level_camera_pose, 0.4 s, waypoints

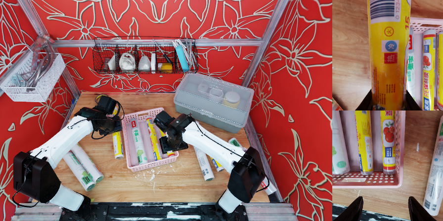R 23 717 377, -7 98 19, 97 2 24, 63. L -254 713 482, 6 91 40, 96 -17 23, 39. Camera 874, 0 77 64, 100 1 0
R506679344493598519597502524063 L436678371506591540596483523039

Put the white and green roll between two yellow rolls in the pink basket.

R534679351494598519596500529064 L436678371507591541596483523024
